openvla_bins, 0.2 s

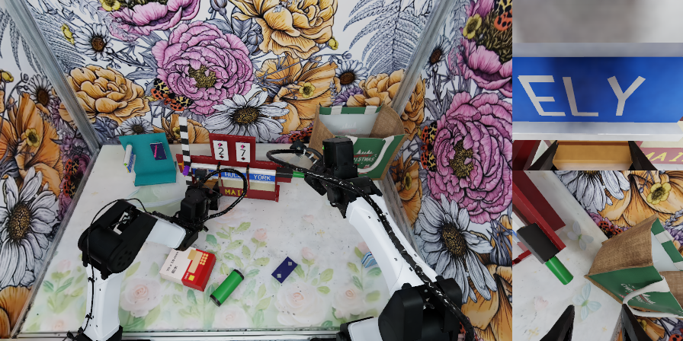R 174 -13 836, -6 -24 97, 66 -73 -14, 42. L -163 47 1014, 10 -59 80, 99 9 -6, 55. Camera 885, 1 -65 -76

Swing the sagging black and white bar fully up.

128 128 128 128 128 128 113 128 128 128 128 128 128 121
